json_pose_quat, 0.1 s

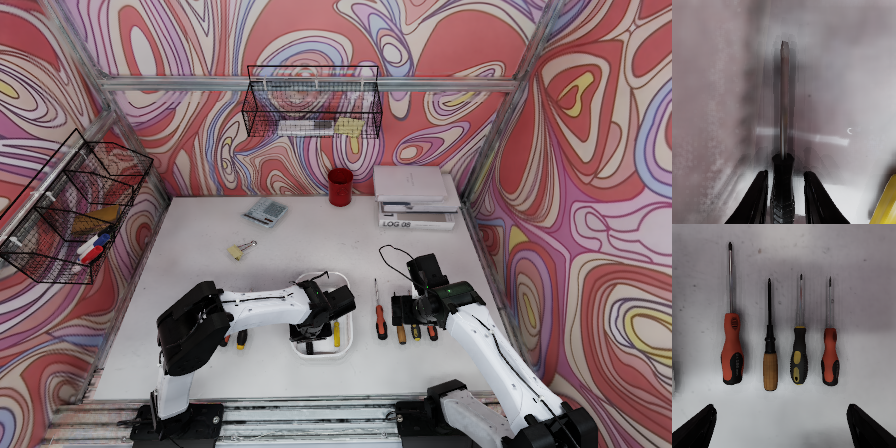R 212 -264 128, 32 0 -95, -1 -100 0, 91. L 205 9 25, 17 14 -98, 17 -98 -11, 24. Camera -122 -57 883, 64 -1 -77, -1 -100 0
{"right": {"position": [0.212, -0.264, 0.128], "rotation": [0.001, 0.987, -0.003, 0.161], "gripper": 0.091}, "left": {"position": [0.205, 0.009, 0.025], "rotation": [0.064, -0.991, -0.079, -0.091], "gripper": 0.024}}

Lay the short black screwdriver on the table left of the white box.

{"right": {"position": [0.212, -0.263, 0.125], "rotation": [0.000, 0.987, -0.003, 0.158], "gripper": 0.092}, "left": {"position": [0.200, 0.013, 0.018], "rotation": [0.068, -0.992, -0.077, -0.078]}}
